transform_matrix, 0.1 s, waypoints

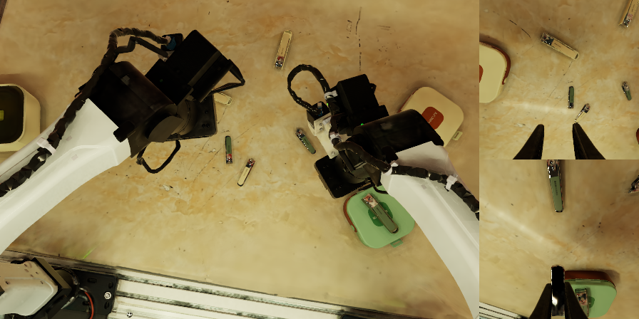R 274 -159 80, -3 -1 -100, 60 -80 -1, 11. L 316 103 149, 24 -8 -97, 23 -96 14, 28. Camera 150 0 767, 18 3 -98, 16 -99 0
right matrix: 0.796 0.605 -0.030 0.274 0.605 -0.796 -0.010 -0.159 -0.031 -0.010 -0.999 0.080; gripper: 0.011
left matrix: 0.943 0.231 0.239 0.316 0.256 -0.963 -0.081 0.103 0.211 0.137 -0.968 0.149; gripper: 0.028

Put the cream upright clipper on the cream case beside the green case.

right matrix: 0.830 0.557 -0.003 0.298 0.557 -0.830 0.000 -0.184 -0.003 -0.002 -1.000 0.085; gripper: 0.000
left matrix: 0.929 0.294 0.226 0.317 0.319 -0.944 -0.084 0.079 0.188 0.150 -0.971 0.149
